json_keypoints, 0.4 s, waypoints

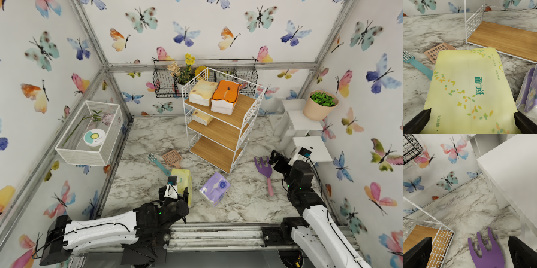R 296 -318 196, 94 -11 -32, -25 -88 -41, 89. L 180 171 128, 87 -16 -47, -18 -98 1, 75. Camera -118 60 878, 63 0 -77, -1 -100 -1
{"right": {"points": [182.6, -304.0, 233.6, 309.0, -269.7, 218.2, 282.2, -365.6, 173.0]}, "left": {"points": [75.9, 190.5, 184.4, 171.6, 124.5, 128.4, 188.5, 217.5, 127.7]}}

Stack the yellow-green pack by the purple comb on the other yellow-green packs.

{"right": {"points": [182.6, -304.0, 233.8, 309.0, -269.7, 218.5, 282.2, -365.6, 173.2]}, "left": {"points": [75.7, 189.7, 181.6, 171.5, 127.0, 124.8, 187.5, 213.4, 124.5]}}
